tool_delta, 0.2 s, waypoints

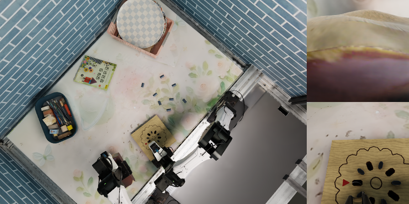R -3 1211 -110, -53 61 58, 77 6 64, 11. L -167 1182 -223, 1 100 -1, 84 0 54, 75. Camera 1283, 0 100 9, 100 0 0

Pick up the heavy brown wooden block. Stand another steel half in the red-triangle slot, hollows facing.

R496497508499511496497 L500500500500500500459
